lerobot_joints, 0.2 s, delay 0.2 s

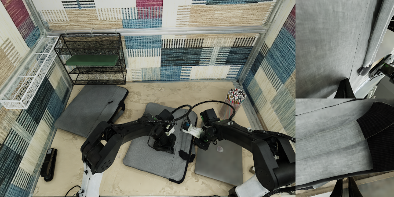R joints 15 90 48 -32 -12 -42, 286 -192 25, 19 27 -94, 84 -54 2, 10. L joints -46 116 81 -41 31 -35, 231 -62 50, -23 -50 -83, -19 -82 55, 0. Camera -124 40 876, 64 1 -77, -1 -100 -3
{"right_j1.pos": 14.9, "right_j2.pos": 89.7, "right_j3.pos": 47.5, "right_j4.pos": -31.8, "right_j5.pos": -11.8, "right_j6.pos": -41.6, "right_grip.pos": 11, "left_j1.pos": -46.4, "left_j2.pos": 115.5, "left_j3.pos": 81.0, "left_j4.pos": -41.2, "left_j5.pos": 30.9, "left_j6.pos": -34.7, "left_grip.pos": 0}

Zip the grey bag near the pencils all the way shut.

{"right_j1.pos": 15.1, "right_j2.pos": 89.6, "right_j3.pos": 48.0, "right_j4.pos": -32.1, "right_j5.pos": -14.1, "right_j6.pos": -41.5, "right_grip.pos": 0, "left_j1.pos": -46.5, "left_j2.pos": 116.4, "left_j3.pos": 80.8, "left_j4.pos": -40.0, "left_j5.pos": 27.1, "left_j6.pos": -35.0, "left_grip.pos": 0}
